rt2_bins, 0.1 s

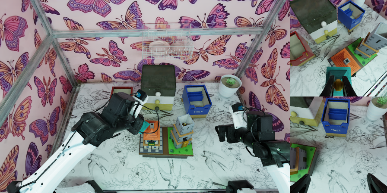R 234 -280 254, 71 9 -70, 14 -99 0, 93. L 241 96 333, 57 -45 -69, -62 -78 0, 13. Camera -123 71 906, 64 0 -77, -1 -100 -1

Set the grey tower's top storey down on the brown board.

0 128 128 128 128 128 128 0 126 148 120 128 128 141 236
